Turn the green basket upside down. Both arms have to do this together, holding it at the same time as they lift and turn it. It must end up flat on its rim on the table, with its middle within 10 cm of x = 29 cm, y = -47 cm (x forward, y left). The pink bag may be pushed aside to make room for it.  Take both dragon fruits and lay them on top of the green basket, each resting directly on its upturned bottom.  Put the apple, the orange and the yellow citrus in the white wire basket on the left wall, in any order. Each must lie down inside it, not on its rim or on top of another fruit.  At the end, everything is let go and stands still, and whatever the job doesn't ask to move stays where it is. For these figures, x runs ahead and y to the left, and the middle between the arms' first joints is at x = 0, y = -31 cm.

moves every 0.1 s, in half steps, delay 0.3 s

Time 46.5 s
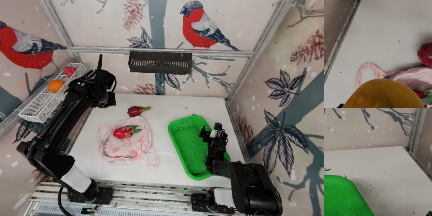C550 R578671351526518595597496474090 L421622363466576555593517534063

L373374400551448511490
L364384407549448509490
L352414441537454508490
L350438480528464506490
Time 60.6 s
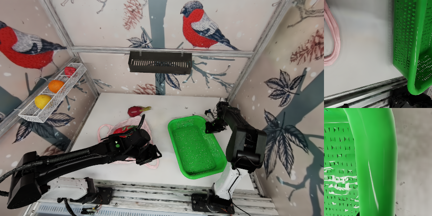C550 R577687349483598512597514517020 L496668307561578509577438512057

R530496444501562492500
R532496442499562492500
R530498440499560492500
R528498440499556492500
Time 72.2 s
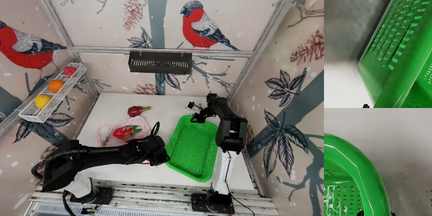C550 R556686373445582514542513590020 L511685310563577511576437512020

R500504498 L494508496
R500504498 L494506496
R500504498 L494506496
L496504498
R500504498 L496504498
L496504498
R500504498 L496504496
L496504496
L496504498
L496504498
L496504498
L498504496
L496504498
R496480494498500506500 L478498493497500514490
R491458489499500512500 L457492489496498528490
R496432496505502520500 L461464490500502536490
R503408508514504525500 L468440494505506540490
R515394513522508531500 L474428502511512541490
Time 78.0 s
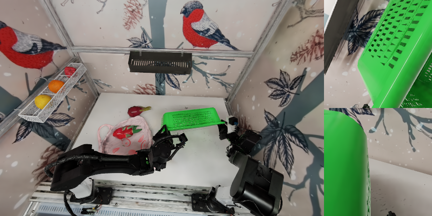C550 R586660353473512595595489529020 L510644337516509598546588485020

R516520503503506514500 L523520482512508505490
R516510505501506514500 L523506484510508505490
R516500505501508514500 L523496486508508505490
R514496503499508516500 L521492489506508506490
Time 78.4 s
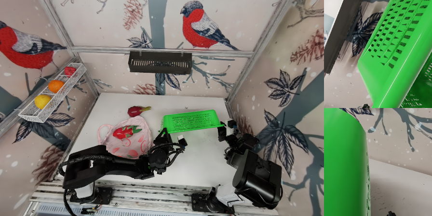C550 R586664353473510596595487528020 L510649335516503599545589490020

R514496503499508516500 L521490489506508506490
R514496503499508514500 L521492489506508506490
R514496503499508514500 L521492491506508506490
R514496503499506514500 L521492491506508504490
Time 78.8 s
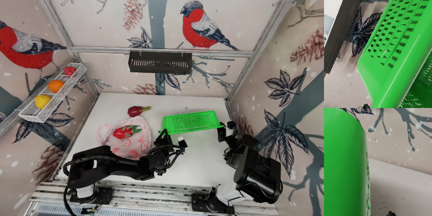C550 R586665353473509596595487528020 L510650335516502599545589491020

R514494503499506514500 L519492491504508504490
R512494503499506512500 L518492493504506504490
R508492503499504508500 L514492497502506502490
R506496504498502506500 L508494501
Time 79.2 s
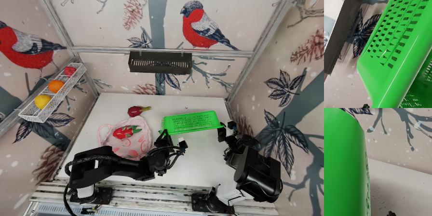C550 R587665353474509596596489527020 L511650334517501599544589492020

R502498502 L504496502
L504498502
hold
hold
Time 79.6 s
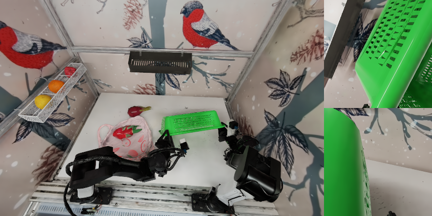C550 R588665353476508597597492525020 L512649333519500598543590492020

hold
hold
hold
hold
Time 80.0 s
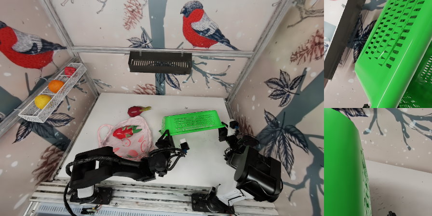C550 R588664354476507597597493525020 L513649333519500598543590492020

R498510500 L498506502500500498507
R498516498 L498512502
R498516498500500500524 L498512502
R496514498500500500524 L496514502
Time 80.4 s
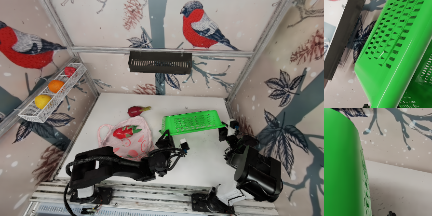C550 R588664354476508597597493525020 L513649333520499598543590492020

R494508498504498494515 L490508503
R494502498507496488500 L480500505499490492500
R494502496507496484500 L476498506499488490500
R492500497507496482500 L476498506499488490500
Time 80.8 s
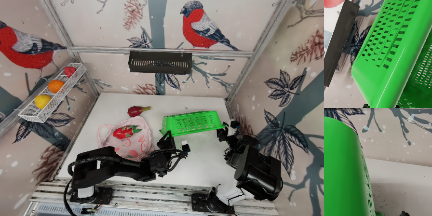C550 R589666354477509597597501523043 L516651333525500597539592490020

R498514470503496482500 L476498506499486490500
R506528443499498484500 L478496505499488490500
R511540423489498487500 L480496505499488490500
R509536419487496487500 L482494505499490492500
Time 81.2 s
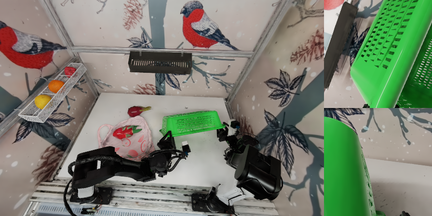C550 R589666354477509597597498523043 L516652333525500597539592490020

R498526436487492487500 L486494503499492492500
R491534447486490493500 L492492503500496494500
R486534465486490499500 L498492500
R482530477488492501500 L502492500
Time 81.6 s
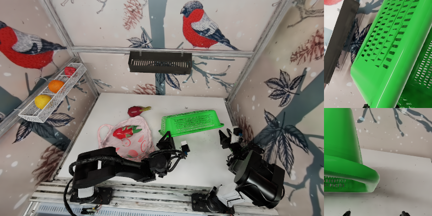C550 R594669343481514597598493520043 L514652333521500598540591491020

R503522490492500503500 L504492500
R528516496496510502500 L504492500
R566512504496524506500 L507504488498506500500
R599508512499538508500 L509516477496510504500
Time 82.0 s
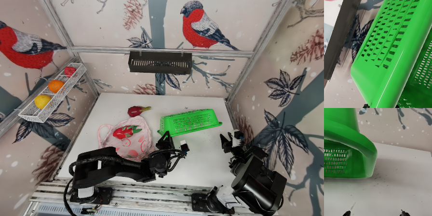C550 R594672339480518596597494522043 L513652333520500598541591492020

R607498517500546506500 L509536459495514510500
R601494515500548504500 L508552443493516518500
R575494511500538502500 L510564435492518527500
R559496506500530502500 L513576429490520535500
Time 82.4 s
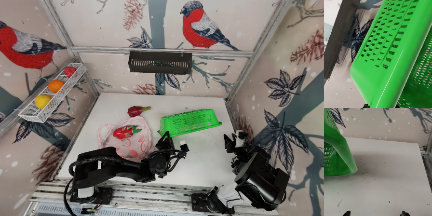C550 R602674340491520598599498510043 L513653332520501598541591491020

R540498503500522502500 L514590431488522539500
R528500502500516500500 L512600431487522543507
R520498501500510498500 L512612433485522545500
R512498501 L512620435485524547500
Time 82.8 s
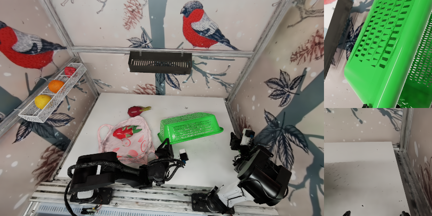C550 R613674343508520598600501491043 L513658322525504597537592487022

R508498501 L510624441485522547507
R506498502 L510630445485522547500
R506498502 L509630451485522547500
R504498502 L507624459485520545507
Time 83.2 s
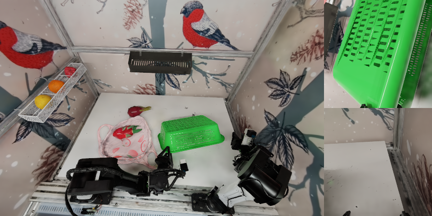C550 R614674343512520597599502487043 L514666315529510595527595481025

L506614468485518541500
L506606470484516537500
L508590473484514531500
L511566479487510521507
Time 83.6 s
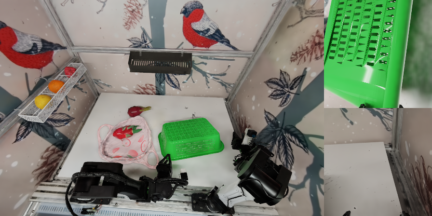C550 R615673343513520597599501487043 L514679309531519593511597477026

L513544485489506513500
L515532487490504507507
L513526489492502505500
L513524489494502504507
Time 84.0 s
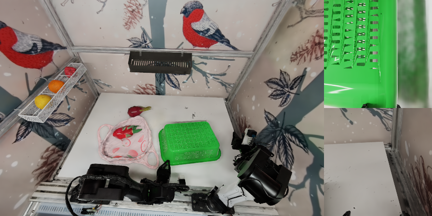C550 R615674343513520597599500487043 L514691306532529590494596471021

L511520491494502502500
L511516491496502502507
L512510493
L512506493496502500507
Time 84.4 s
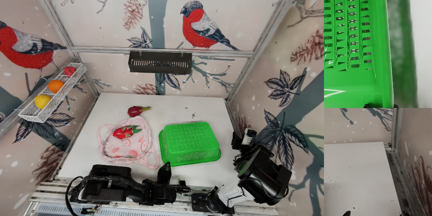C550 R615674343513520597599500487043 L514694305532532589491595469018

L512504495
L512502495498502498507
L512500495
L510500495498500498507
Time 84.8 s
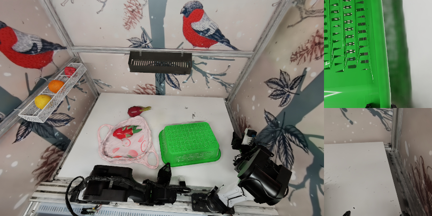C550 R615674343513520597599500487043 L514696305532533589489594469014

L508502497
L504502500498500498507
hold
L496502500500500500507
